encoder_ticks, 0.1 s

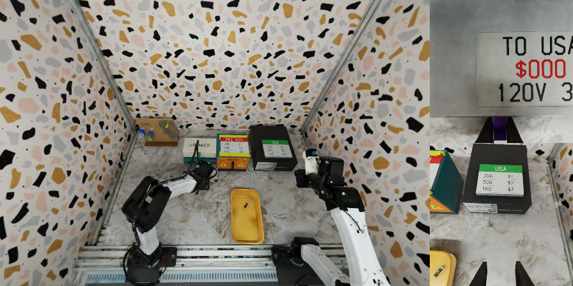R joints -4 53 60 -52 -3 -3, 269 -314 252, 71 0 -70, 0 -100 1, 30. L joints -36 104 56 -21 -14 -31, 335 117 21, 44 -1 -90, -3 -100 0, 14. Camera -100 59 905, 63 -2 -78, -1 -100 2
2001,2650,2730,1459,2020,2015,30,1643,3228,2690,1812,1887,1695,14

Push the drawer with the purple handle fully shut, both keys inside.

2001,2650,2730,1459,2020,2015,30,1647,3234,2694,1832,1880,1698,30
